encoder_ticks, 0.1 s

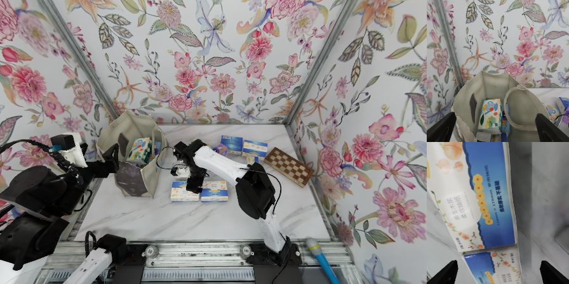R joints 49 122 107 -75 0 -31, 268 7 101, 0 0 -100, 98 -17 0, 92. L joints -12 35 58 -28 -12 0, 241 287 407, 100 0 -9, 0 -100 -2, 94. Camera -59 -61 793, 64 0 -77, 0 -100 0
2606,3435,3264,1200,2045,1694,92,1909,2442,2705,1727,1911,2048,94

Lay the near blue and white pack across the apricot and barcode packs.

2504,3309,3128,1211,2030,1853,86,1909,2442,2705,1727,1911,2048,95
